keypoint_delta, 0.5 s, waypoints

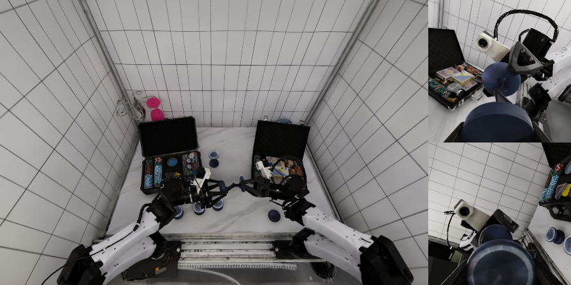R 118 628 309, -98 -6 19, 1 94 35, 61. L 30 629 291, 97 5 24, 24 -35 -91, 57. Camera 892, 0 77 64, 100 0 0

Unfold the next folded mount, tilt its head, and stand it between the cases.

R482485465526580605551500573 L530465443459563626450529539
